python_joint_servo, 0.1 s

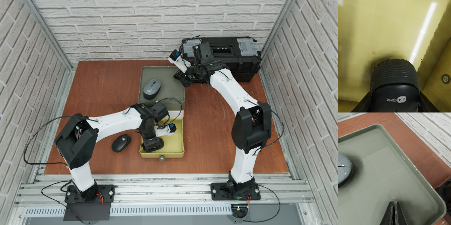R joints 20 108 98 -37 -26 -29, 455 -70 222, 43 62 -65, 84 -55 3, 0. L joints -48 106 72 -54 7 25, 209 43 47, -7 -11 -99, -95 -29 10, 58. Camera -141 -39 908, 51 1 -86, -1 -100 -2
right.servo_j([0.343, 1.881, 1.718, -0.654, -0.460, -0.498])
right.gripper.move(0.000)
left.servo_j([-0.830, 1.842, 1.249, -0.945, 0.123, 0.439])
left.gripper.move(0.058)

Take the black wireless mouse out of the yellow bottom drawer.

right.servo_j([0.352, 1.895, 1.710, -0.675, -0.481, -0.501])
left.servo_j([-0.809, 1.756, 1.430, -1.191, 0.120, 0.413])
left.gripper.move(0.054)
